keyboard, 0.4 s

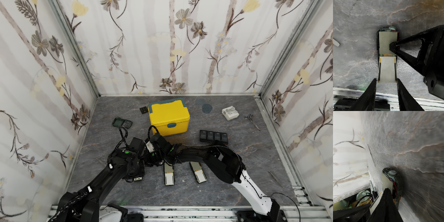R -155 878 360, -83 54 -13, 53 84 10, 0. L -160 835 293, -2 99 11, 98 -1 19, 40. Camera 904, -1 78 63, 100 2 0

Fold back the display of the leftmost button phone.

L> a2 r2 w12 k1 x2
